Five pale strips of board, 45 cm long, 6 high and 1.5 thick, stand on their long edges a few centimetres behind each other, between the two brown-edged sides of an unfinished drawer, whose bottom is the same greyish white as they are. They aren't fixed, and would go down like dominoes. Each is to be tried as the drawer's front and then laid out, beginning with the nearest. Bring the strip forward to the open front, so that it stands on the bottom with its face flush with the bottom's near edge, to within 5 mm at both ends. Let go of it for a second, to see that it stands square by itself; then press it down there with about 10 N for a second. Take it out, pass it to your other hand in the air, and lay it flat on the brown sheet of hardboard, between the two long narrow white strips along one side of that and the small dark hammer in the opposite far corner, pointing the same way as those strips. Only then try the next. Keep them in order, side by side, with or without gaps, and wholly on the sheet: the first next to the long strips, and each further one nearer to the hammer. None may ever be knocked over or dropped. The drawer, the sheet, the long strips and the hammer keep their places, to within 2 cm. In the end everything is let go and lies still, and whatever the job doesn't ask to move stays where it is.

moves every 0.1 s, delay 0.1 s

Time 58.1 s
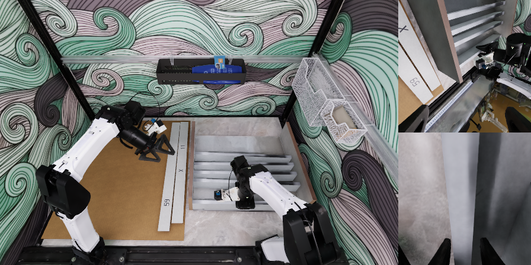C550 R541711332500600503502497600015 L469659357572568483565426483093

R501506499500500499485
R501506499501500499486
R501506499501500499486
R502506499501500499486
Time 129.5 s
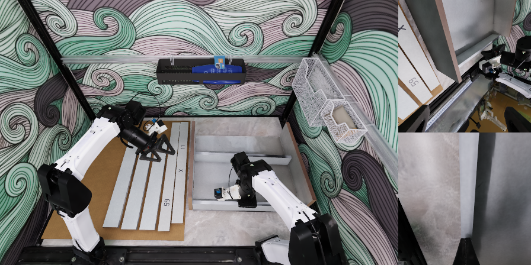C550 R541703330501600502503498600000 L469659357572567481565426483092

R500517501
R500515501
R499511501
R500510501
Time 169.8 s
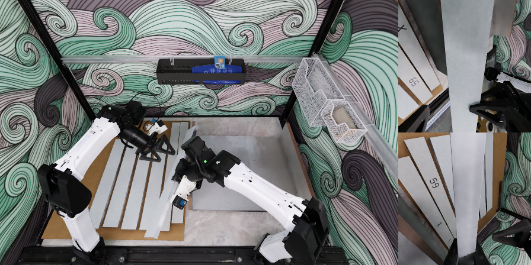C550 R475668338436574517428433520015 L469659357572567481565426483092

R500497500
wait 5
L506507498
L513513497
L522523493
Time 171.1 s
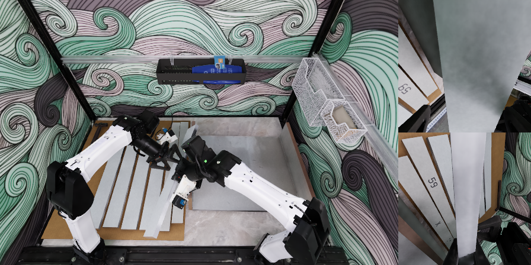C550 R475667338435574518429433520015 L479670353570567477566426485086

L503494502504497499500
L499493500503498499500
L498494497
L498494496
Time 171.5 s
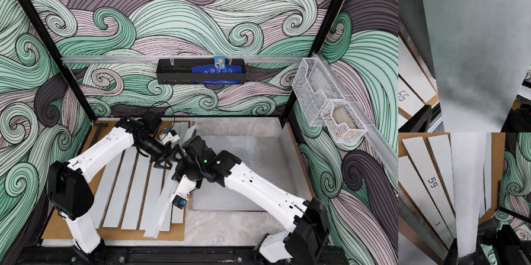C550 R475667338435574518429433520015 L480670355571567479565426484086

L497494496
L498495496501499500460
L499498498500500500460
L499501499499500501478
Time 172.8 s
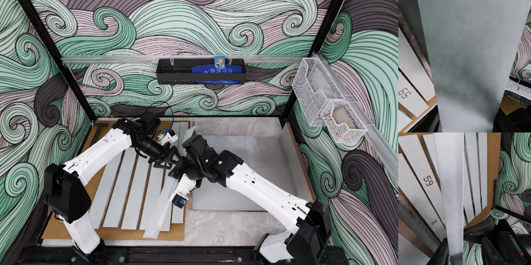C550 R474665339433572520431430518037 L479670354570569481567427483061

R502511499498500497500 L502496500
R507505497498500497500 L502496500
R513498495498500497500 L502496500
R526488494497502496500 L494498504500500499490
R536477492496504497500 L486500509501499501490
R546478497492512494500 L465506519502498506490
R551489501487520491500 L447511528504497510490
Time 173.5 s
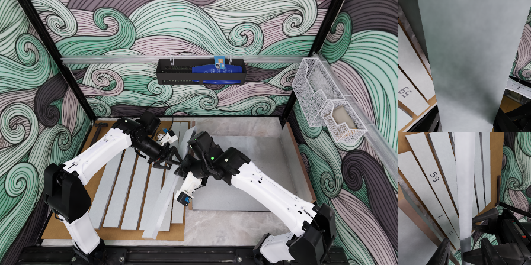C550 R483659340436573523431432523037 L476670355570569481567428484061

R549504503483524489500 L432517534505496515490
R547513504481525487500 L425521533505497518490
R536513501484520489500 L423523529504498520490
R527510500487515491500 L422523527504499521490
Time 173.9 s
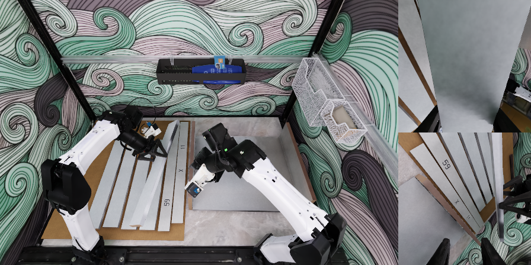C550 R496658343448581527434442547037 L455674368562578490577437487061

R516510497490509494500 L419525522503499522490
R510509496493506495500 L418526518503500522490
R506507496495503497500 L416529511502499523490
R504505497496502497500 L415530507501499524490
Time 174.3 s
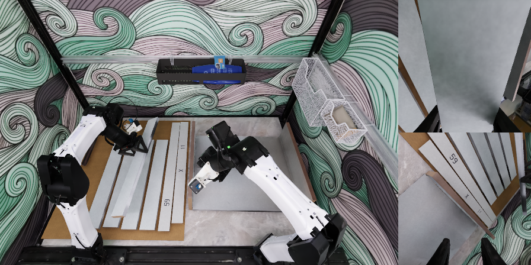C550 R500660343453584526435446554037 L432681376548588497587452490061

R503505497496502498500 L415532501500499524490
R503505497496502498500 L414536497499499524490
R502504497497501498500 L413539495498499524490
R501503498 L412539495498499525490
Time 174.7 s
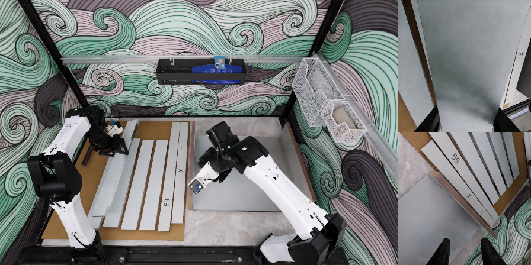C550 R500661342454585525435449556037 L407689378531595501595469495061

L412538497499499525490
L412538497499499525490
L422543496498499523490
L432547496498500521490
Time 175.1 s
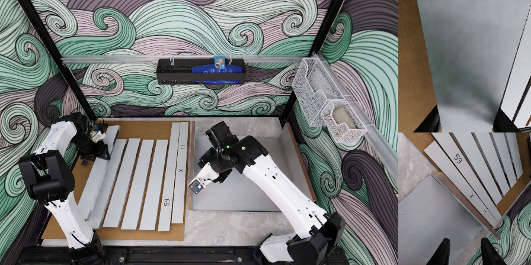C550 R501661342455586524435450557037 L383699378513599504599487501061

L454548495497502516490
L470545496498502512490
L482533498498503509490
L485523498499502508490
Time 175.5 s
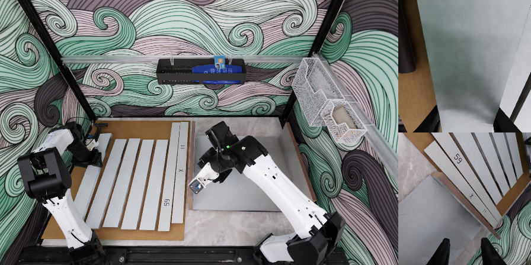C550 R501661342455586524435450557037 L375712377506600502600494502061

L486513497499502507490
L488509494498501507490
L489507492496501506490
L489506491496501506490
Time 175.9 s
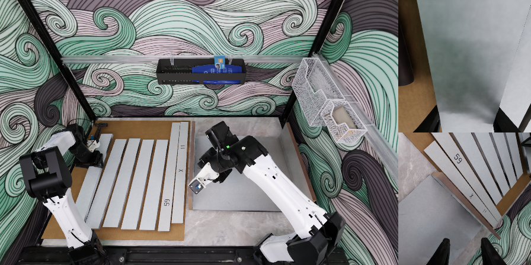C550 R501661342455586524435450557037 L374714379505600505600495501061

L489506490496501506490
L489506490495501506490
L491505491496501505490
L493503493497501504490
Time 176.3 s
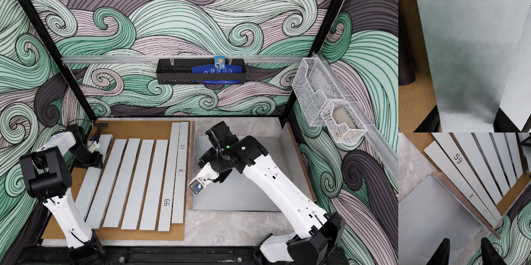C550 R501661342455586524435450557037 L373714378502600504600498500061

L496503494497501502490
L498502497
hold
hold
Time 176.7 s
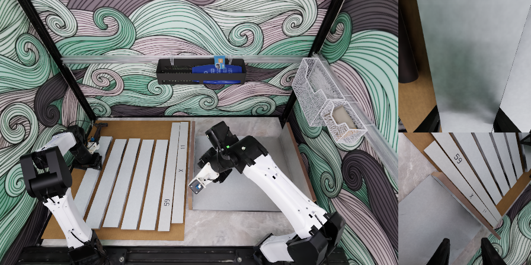C550 R501661342455586524435450557037 L372716377499600501600501499061

hold
L501498500
L501498500
L500498501
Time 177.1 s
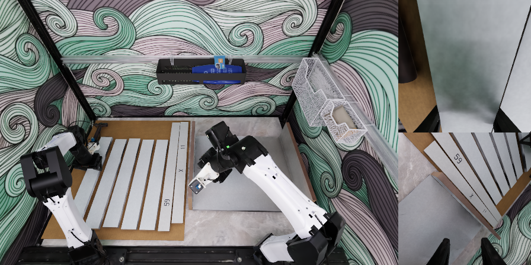C550 R501661342455586524435450557037 L372716377500600500600500499061

L500498501
L500498502
L500498502
L500498502
L500498502
L500498502
hold
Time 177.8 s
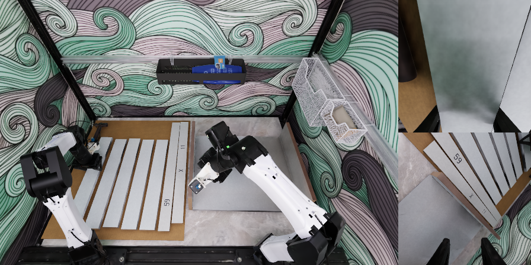C550 R501661342455586524435450557038 L372715377500600501600500499061

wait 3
L500504500
L500508500
L500512500
L500516500
L500519499
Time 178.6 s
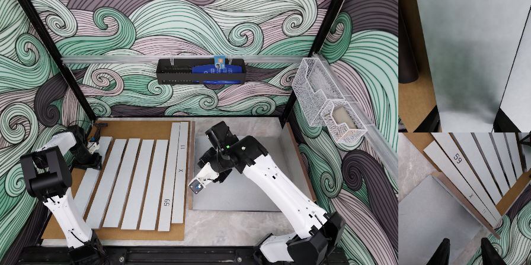C550 R501661342455586524435450557038 L372716378499600502600501499061

L501521497
L501519497
L500516497
L500512498
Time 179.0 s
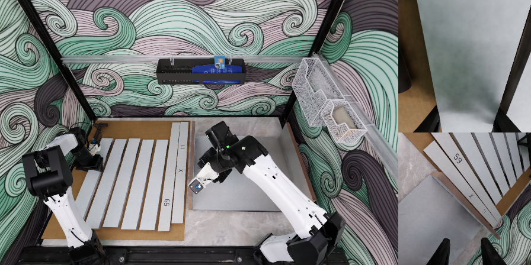C550 R501661342455586524435450557038 L372720377499600501600501499061

L500510498
L501509497500499500514
L501509497500499500506
L501509497
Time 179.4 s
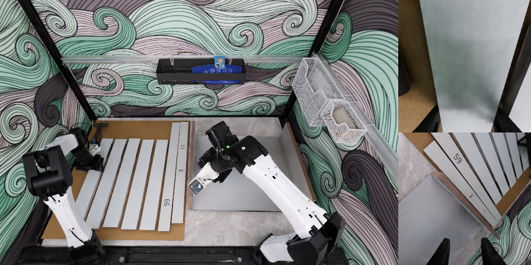C550 R501661342455586524435450557038 L372720378499600502600501499070

L501509496
L501507497
L500504499
L500503499
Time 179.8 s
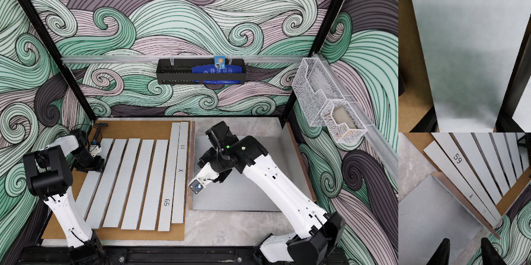C550 R501661342455586524435450557038 L372721377499600501600501499066

L500496499
L500488498
L500478498
L500469499
L499449501
L499432502
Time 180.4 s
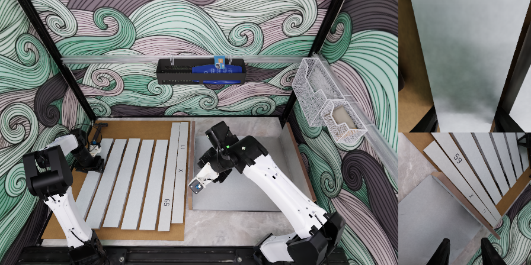C550 R501661342455586524435450557038 L372718377500600499600500499066

L499425501502500501510
L501427496500500500510
L503447491498500499509
L504464488497500499500
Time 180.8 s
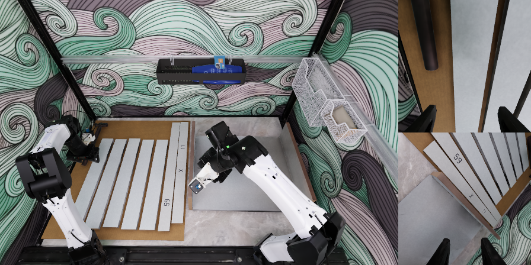C550 R501661342455586524435450557038 L371699381498600504600502499077

L505479486496500499500
L503483490
L502483496
L501483498
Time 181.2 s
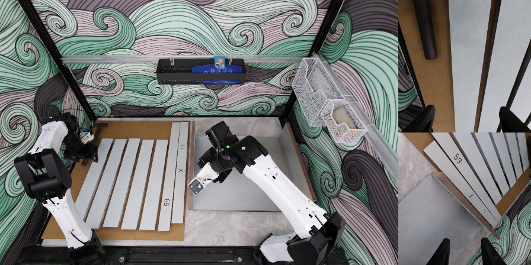C550 R501661342455586524435450557038 L372697377500600499600500499079

L500484500
L500484500
L500486500
L501490499
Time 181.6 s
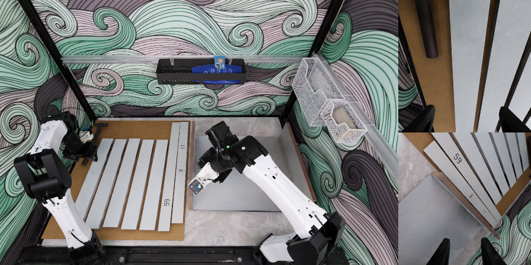C550 R501661342455586524435450557038 L372695377500600500600500499079

L501494499
hold
hold
hold
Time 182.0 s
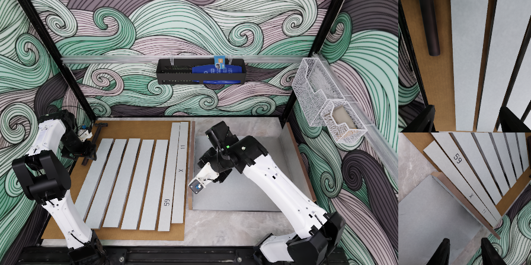C550 R501661342455586524435450557038 L372693377499600501600501499079

hold
hold
hold
hold
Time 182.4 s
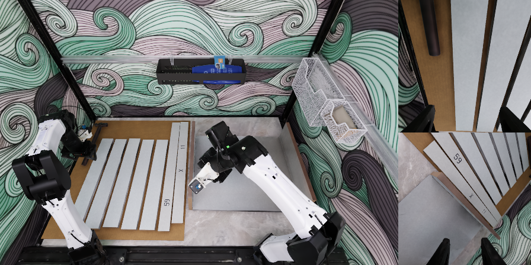C550 R501661342455586524435450557038 L372693377499600501600501499079

hold
hold
hold
hold
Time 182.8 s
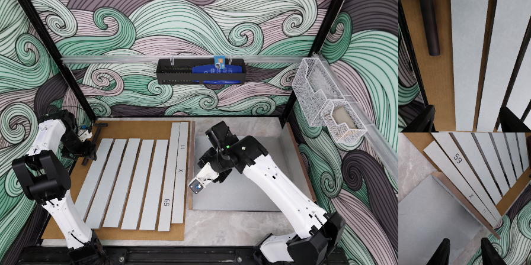C550 R501661342455586524435450557038 L372693377499600501600501499079

hold
hold
hold
hold
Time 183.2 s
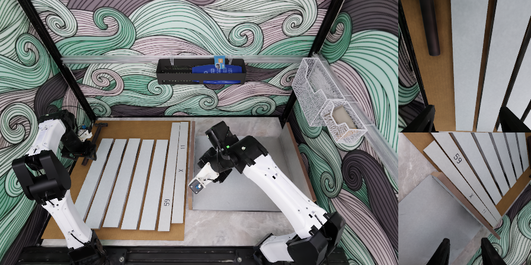C550 R501661342455586524435450557038 L372693377499600501600501499079

hold
hold
hold
hold
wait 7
done
